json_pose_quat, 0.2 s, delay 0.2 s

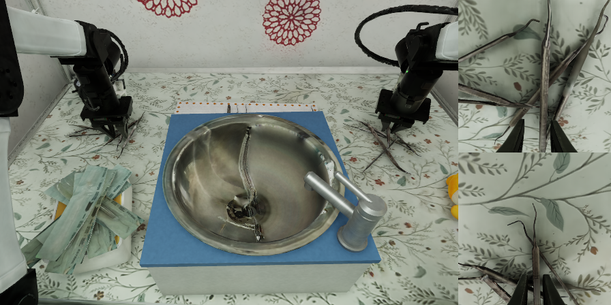R 464 -361 26, 23 -11 -97, -40 -92 1, 16. L 440 308 24, 6 1 -100, 8 -100 0, 26. Camera -71 13 486, 70 3 -72, 3 -100 -2
{"right": {"position": [0.464, -0.361, 0.026], "rotation": [0.029, 0.971, -0.202, 0.124], "gripper": 0.016}, "left": {"position": [0.440, 0.308, 0.024], "rotation": [0.002, -0.999, -0.042, -0.031], "gripper": 0.026}}

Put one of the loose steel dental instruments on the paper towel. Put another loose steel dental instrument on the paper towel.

{"right": {"position": [0.465, -0.361, 0.024], "rotation": [0.033, 0.972, -0.197, 0.122], "gripper": 0.015}, "left": {"position": [0.441, 0.308, 0.024], "rotation": [0.002, -0.999, -0.041, -0.033], "gripper": 0.027}}
